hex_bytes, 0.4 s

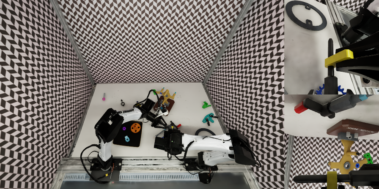R 185 739 305, 21 54 82, -98 10 19, 10. L 143 754 331, 84 34 -42, -22 -50 -84, 33. Camera 881, -1 78 63, 100 2 0

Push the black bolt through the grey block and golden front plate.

800800800800800800FFF805806803800800800A4A
